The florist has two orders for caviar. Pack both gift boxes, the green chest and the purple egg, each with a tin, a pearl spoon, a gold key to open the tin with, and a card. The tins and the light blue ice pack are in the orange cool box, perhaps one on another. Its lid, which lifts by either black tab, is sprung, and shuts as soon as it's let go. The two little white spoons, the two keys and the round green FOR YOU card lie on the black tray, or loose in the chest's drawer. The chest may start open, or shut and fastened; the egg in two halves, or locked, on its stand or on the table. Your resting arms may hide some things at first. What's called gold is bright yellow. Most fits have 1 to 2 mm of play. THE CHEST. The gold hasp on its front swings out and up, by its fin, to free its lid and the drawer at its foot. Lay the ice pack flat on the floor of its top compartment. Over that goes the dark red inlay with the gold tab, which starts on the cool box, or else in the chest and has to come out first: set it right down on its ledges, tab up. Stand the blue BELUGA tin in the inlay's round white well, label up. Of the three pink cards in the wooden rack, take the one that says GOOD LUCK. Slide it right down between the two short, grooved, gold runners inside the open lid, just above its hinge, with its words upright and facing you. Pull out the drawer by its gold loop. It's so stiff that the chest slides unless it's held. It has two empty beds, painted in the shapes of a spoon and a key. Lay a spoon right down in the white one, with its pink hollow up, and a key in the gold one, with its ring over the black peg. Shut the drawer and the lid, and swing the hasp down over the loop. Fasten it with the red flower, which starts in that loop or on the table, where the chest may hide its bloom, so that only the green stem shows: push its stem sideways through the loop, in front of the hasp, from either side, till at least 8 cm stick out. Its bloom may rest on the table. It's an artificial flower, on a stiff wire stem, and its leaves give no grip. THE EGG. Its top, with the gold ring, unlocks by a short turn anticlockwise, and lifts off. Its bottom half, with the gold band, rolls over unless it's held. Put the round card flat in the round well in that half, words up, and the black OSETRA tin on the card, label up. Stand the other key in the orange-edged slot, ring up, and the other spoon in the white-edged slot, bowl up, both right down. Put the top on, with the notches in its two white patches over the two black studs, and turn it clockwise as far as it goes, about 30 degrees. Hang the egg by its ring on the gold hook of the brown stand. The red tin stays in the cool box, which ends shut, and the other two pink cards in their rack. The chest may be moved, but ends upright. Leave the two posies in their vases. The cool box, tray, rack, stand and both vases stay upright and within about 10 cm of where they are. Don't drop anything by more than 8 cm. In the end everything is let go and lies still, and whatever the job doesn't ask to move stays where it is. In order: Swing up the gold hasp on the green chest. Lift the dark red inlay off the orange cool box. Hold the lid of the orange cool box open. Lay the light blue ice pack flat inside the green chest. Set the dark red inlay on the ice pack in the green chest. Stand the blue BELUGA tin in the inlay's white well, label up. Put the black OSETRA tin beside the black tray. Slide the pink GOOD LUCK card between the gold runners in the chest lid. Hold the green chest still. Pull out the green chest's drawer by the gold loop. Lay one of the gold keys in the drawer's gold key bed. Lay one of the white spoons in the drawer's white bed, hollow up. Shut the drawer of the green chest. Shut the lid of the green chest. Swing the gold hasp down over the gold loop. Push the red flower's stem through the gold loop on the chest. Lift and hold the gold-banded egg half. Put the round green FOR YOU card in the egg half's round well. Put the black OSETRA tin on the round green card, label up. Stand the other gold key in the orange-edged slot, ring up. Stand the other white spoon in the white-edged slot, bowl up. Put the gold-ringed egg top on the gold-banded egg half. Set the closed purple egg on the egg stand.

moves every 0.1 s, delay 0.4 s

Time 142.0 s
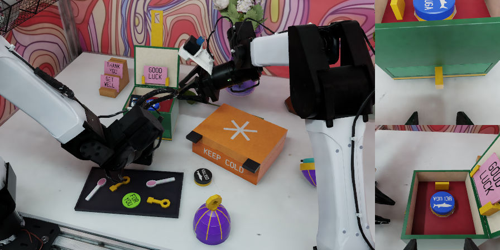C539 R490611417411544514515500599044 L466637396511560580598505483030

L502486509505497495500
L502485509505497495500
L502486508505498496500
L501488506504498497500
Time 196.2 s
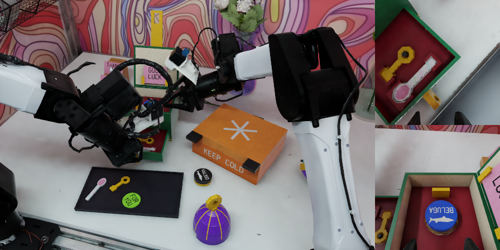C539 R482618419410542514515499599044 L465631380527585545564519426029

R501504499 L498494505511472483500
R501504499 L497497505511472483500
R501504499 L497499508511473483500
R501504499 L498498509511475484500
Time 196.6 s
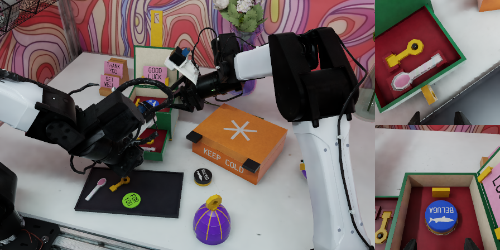C539 R482618419410542514515499599044 L465631378526577559581516443029

R501504499 L498496509509480486500
R501504499 L500494508508484488500
R501504499 L501493508507486490500
R501504499 L501496507507488492500
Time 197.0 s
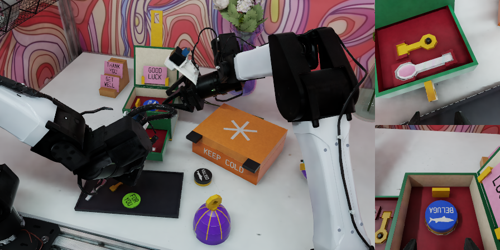C539 R482618419410542514515499599044 L464635378518569570593512465029

R501504499 L502496506506489492500
R501504499 L505493506506491492500
R501504499 L506490505505493493500
R501504499 L506487504504495494500
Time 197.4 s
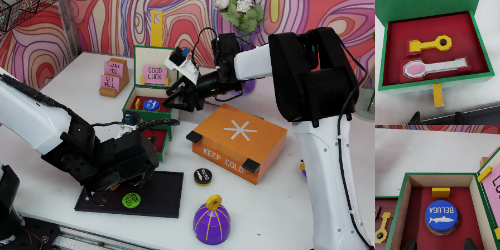C539 R482618419410542514515499599044 L463638379512565575597508478029

R501504499 L506486503504497495500
R501504499 L505487502504498496500
R501504499 L504488502503499497500
R501504499 L504490502503499498500
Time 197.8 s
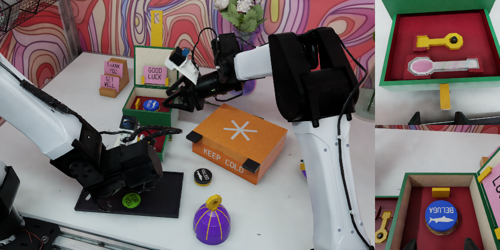C539 R482618419410542514515499599044 L463639380509562578599504485029

R501504499 L502492501
R501504499 L500494501
R501504499 L499497500
R501504499
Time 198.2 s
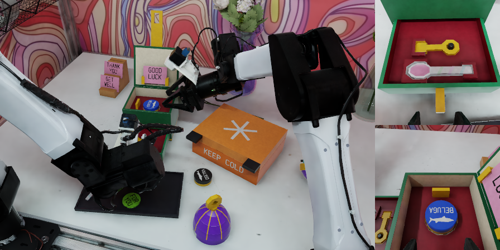C539 R482618419410542514515499599044 L464637380510560579599502486029

R501504499
R501504499
R501504499
R501504499 L501504506
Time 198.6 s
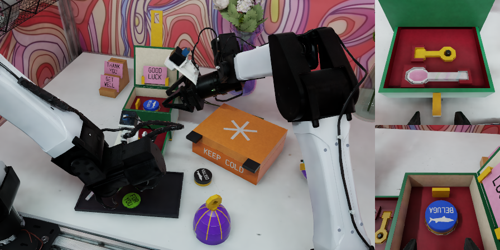C539 R482618419410542514515499599044 L464635380510559580599501487029

R501504499 L503506512499501500500
R501504499 L504507517
R501504499 L503509522
R501504499 L504511523498503502500
R501504499 L505512523498504502500
R501504499 L505512525497504502500
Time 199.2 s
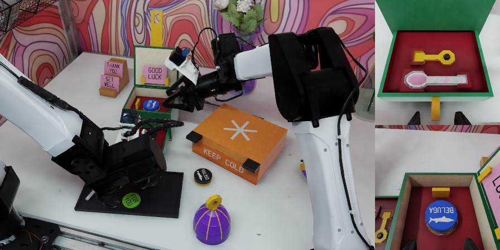C539 R482618419410542514515499599044 L465635383510558581599500488029

R501504499 L505512526497504502500
R501504499 L505512526497504502500
R501504499 L505512527497503502500
R501504499 L504511519497503503500
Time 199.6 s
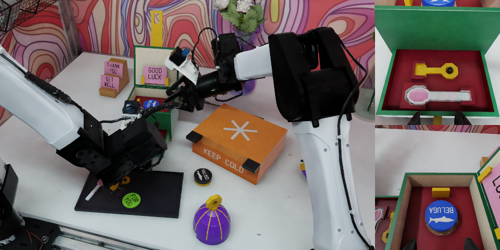C539 R482618419410542514515499599044 L466634391510557581599500488029

R501504499 L504512517496503503500
R501504499 L503512516496503503500
R501504499 L503512517496503503500
R501504499 L503512512497503502500
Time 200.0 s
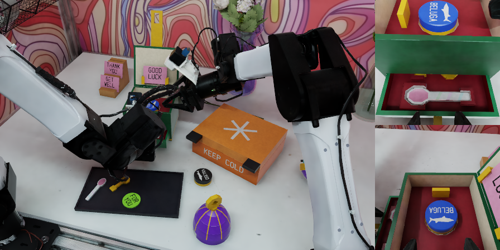C539 R482618419410542514515499599044 L467634399510557582599499488029

R501504499 L502512510497503502500
R501504499 L502512510497503502500
R501504499 L502512512496502502500
R501504499 L502512512496502502500
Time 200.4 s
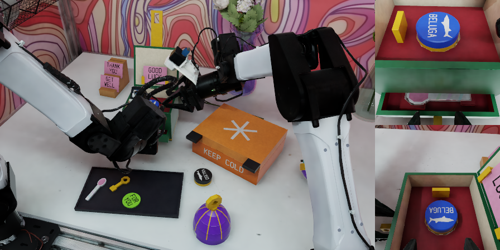C539 R482618419410542514515499599044 L468634403510557582599500488029

R501504499 L501512512496502502500
R501504499 L501512510497502502500
R501504499 L501512508497502502500
R501504499 L501512507497502501500
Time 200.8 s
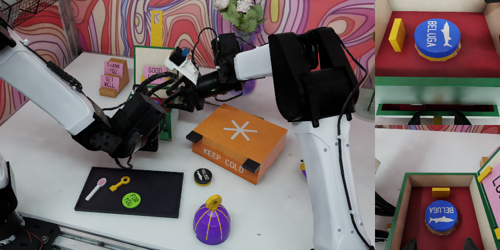C539 R482618419410542514515499599044 L468634405510557582599500488029

R501504499 L501512507497502501500
R501504499 L501512507497501501500
R501504499 L501512507497501501500
R501504499 L501512507497501500500
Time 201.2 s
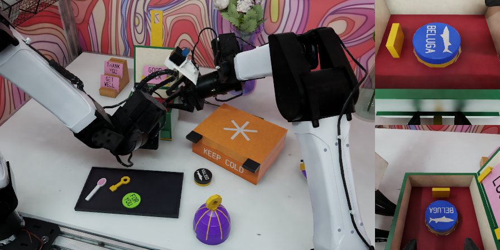C539 R482618419410542514515499599044 L468634406510557581599501487029

R501504499 L501512507497501500500
R501504499 L501512507497501500500
R501504499 L501512503497501500500
R501504499 L501513498497501500500
R501504499 L501513495497501500500
R501504499 L501512492497501500500
R501504499 L501516494497501500500
R501504499 L499520496497501501500
R501504499 L498519498497501501500
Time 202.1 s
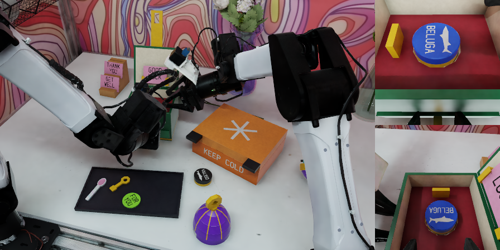C539 R482618419410542514515499599044 L468634406510557581599501487029

R501504499 L499518500497502501500
R501504499 L501519502496503501500
R501504499 L501520503496503501500
R501504499 L501521504495503501500
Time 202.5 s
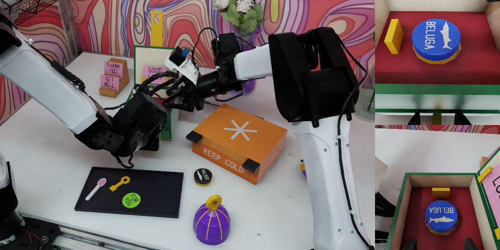C539 R482618419410542514515499599044 L468635406509557582599501488029

R501504498 L500521506495503502500
R501504498 L500521507495502502500
R501504498 L499521507495502502500
R501504498 L499520506495502502500
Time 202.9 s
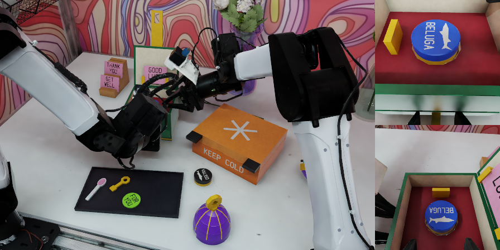C539 R482618419410542515515498599044 L469636406509556582599500488029

R501504497 L498520505494502502500
R501504497 L498520505494502502500
R501504497 L498520505494502502500
R501504497 L498520505494502502500
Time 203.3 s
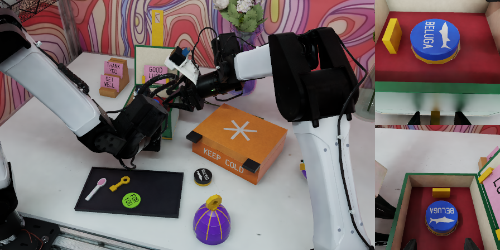C539 R482618419410542515516498599044 L469636407509555583599500489029

R501504497 L498520505494502502500
R501504497 L498520505494502502500
R508494495497499499500 L497511500494502503500
R516484493497499499500 L496502495493502503500
R523474494497499499500 L496493490493503503500
R528463495 L497484486494503502500
R532465489500505499460 L501470488497506500471
R536467483501511498460 L502463491498508499471
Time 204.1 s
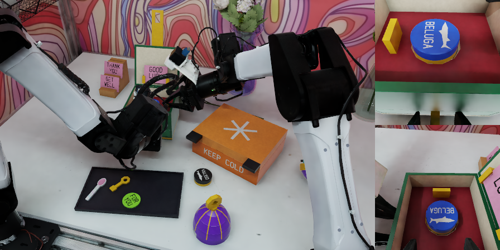C539 R482618419411543514515498599044 L468636407509556582599502488029

R535469477502515498478 L501461492498510500489
R530462482506516499500 L502460493498512501500
R526453490511516501500 L503461493498514502500
R526451494514516501500 L503461493499515503500
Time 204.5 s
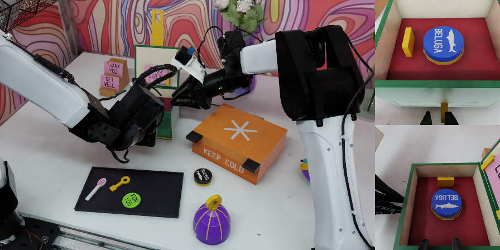C539 R490620414414549513518506598000 L466627404509558581599503487000

R526453494514517501500 L502461497499516502500
R527456494513517501500 L503460500499517502500
R528458494512517501500 L504459502499518502500
R519457503513512503500 L507473500499515502500
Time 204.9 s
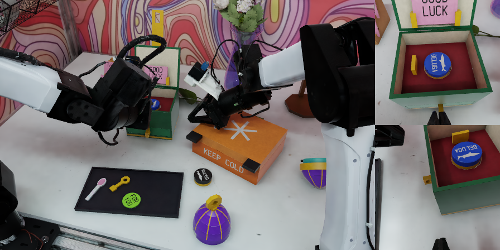C539 R499622401421557521533512594000 L466612402518556581597501477000

R519459501513513502500 L507474505500518501500
R521461497512514501500 L507474510500521501500
R525463490511515501500 L506467515501522499500
R527461490512516501500 L510463522503524497500
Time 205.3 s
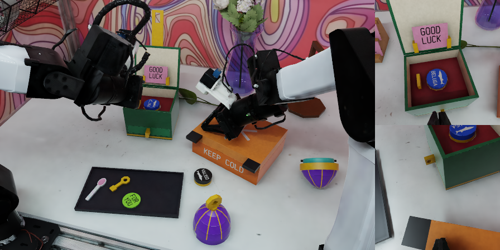C539 R507622393428562532547510588000 L465598404527555579594502467000

R527462490512516501500 L513468527504527497500
R526465491512516500500 L513476530504527498500
R517465500512511502500 L515486533503527499500
R509466508511507503500 L517491535503527499500
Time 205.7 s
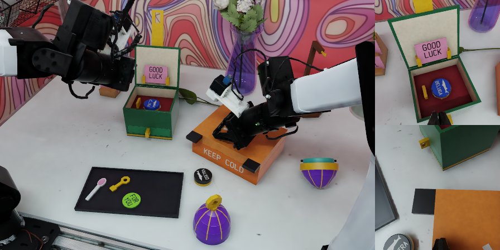C539 R515622385438567541560507580000 L462590411537556574589503454000

R504468512510504504500 L516490538503526498500
R502469512510502505500 L515490540504525497500
R500468512511501505500 L514489540505525497500
R500467512511501505500 L512492539505524497500
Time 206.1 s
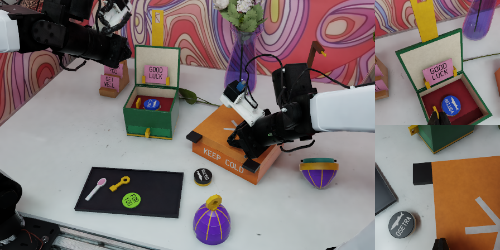C539 R520621381445568548568504573000 L461588423546558567581504441000

R498468511511500505500 L510494539504524497500
R497473510510500504500 L509496539504524497500
R496481508507499503500 L508498538503524497500
R497489505504499502500 L506502537503526496500
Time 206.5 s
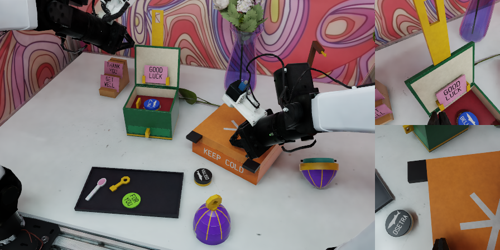C539 R521619381445567550569503572000 L461588438556558559571505429000

R498495503 L504506533502528496500
R499498501 L504507524501525495500
L503513512501526494500
L504516502500526493500
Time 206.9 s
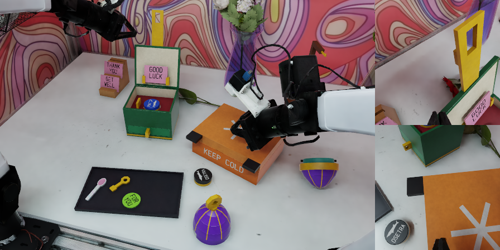C539 R521614383444562555569500572000 L461588452563558551560506420000

L503516500500524492500
L502516496500520492500
L503513492500517492500
L504509491500514491500
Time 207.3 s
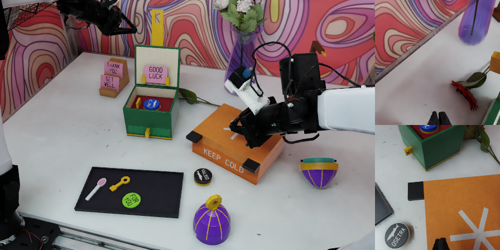C539 R520613384443561555569499572000 L460592460572558538544505410000

L504507493501513491500
L502507496501511492500
L501509496500510492500
L501509497500510492500
